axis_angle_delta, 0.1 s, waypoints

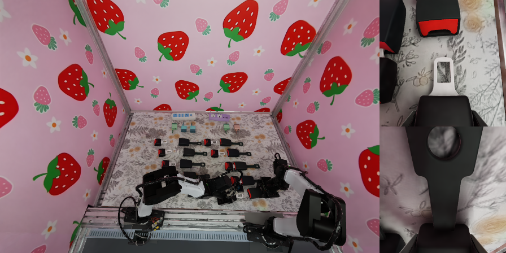R 188 -288 22, -7 29 -95, -97 -24 0, 47. L 150 -131 19, 12 -67 -73, -99 -17 0, 53. Camera -108 49 903, 62 9 -78, 13 -99 -1

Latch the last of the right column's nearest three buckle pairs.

right position: 0.0 0.1 0.0; rotation: -0.93 0.20 -0.30 0.7; gripper: 3.5
left position: 0.4 -2.2 0.4; rotation: -0.06 -0.08 0.99 3.6; gripper: 4.0
